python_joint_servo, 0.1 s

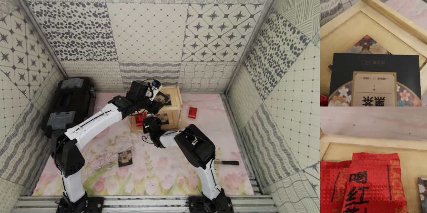R joints 42 120 64 25 23 15, 442 -1 57, 84 22 -49, 23 -97 -3, 50. L joints -39 109 104 -31 2 3, 427 -46 263, 59 -55 -59, -68 -73 0, 74. Camera -104 -49 882, 63 -2 -78, -1 -100 2
right.servo_j([0.740, 2.091, 1.120, 0.429, 0.407, 0.262])
right.gripper.move(0.050)
left.servo_j([-0.684, 1.899, 1.811, -0.538, 0.040, 0.055])
left.gripper.move(0.074)

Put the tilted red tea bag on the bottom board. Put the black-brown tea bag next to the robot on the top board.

right.servo_j([0.738, 2.127, 1.124, 0.422, 0.399, 0.238])
right.gripper.move(0.064)
left.gripper.move(0.068)
